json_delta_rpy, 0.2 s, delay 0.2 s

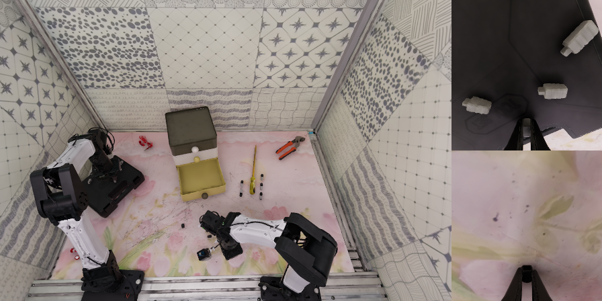R 123 -91 14, 1 0 -100, 90 43 1, 12. L 366 411 78, -1 0 -100, 38 -92 0, 9. Camera -91 -79 908, 61 2 -79, 4 -100 1

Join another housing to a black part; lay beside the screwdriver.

{"right": {"position": {"x": 0.1, "y": -0.1, "z": 5.0}, "grip": 0.00}, "left": {"position": {"x": 1.1, "y": -1.0, "z": 5.8}, "grip": 0.00}}
